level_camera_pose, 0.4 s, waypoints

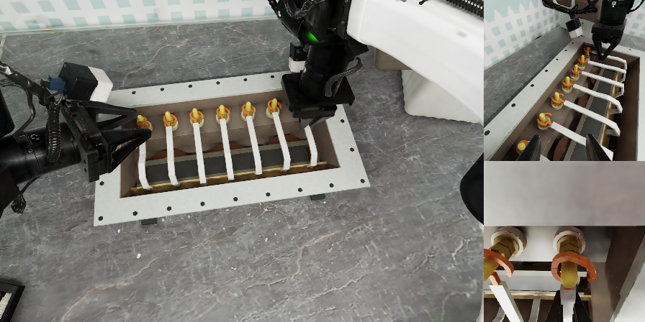R 117 475 299, -3 100 -8, 99 4 15, 9. L -155 401 245, 74 39 55, 60 -1 -80, 41. Camera 565, 1 91 42, 100 -1 0
R529619325497600492599504515009 L461600311574539555560499420041

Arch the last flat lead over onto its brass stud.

R530621323497598481599506515000 L461600311574539555560499420042
